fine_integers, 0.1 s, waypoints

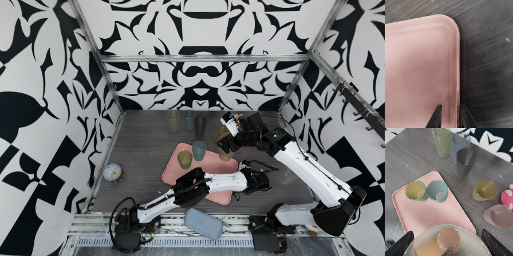R 289 -88 288, 52 45 -72, 64 -77 -2, 80. L 206 -159 26, 52 6 -85, -33 -91 -26, 22. Camera -146 61 896, 63 0 -78, 0 -100 0
28854,-8795,28762,-25387,-9018,-10049,8012,20610,-15888,2557,-28100,5869,-7668,2230

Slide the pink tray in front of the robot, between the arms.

28646,-4382,27809,-25655,-8620,-10568,6916,20606,-16108,2675,-28416,5971,-7524,2322
